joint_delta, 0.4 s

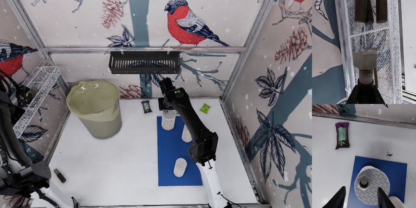R joints 25 139 150 -71 8 14, 528 -91 193, 51 9 -86, 14 -99 -2, 49. L joints 33 104 140 -89 -17 51, 303 555 389, 32 57 -76, -10 -77 -63, 21. Camera -83 -33 894, 67 0 -75, 0 -100 0

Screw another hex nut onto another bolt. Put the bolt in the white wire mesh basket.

R500500500500500500501 L499505510496500498520
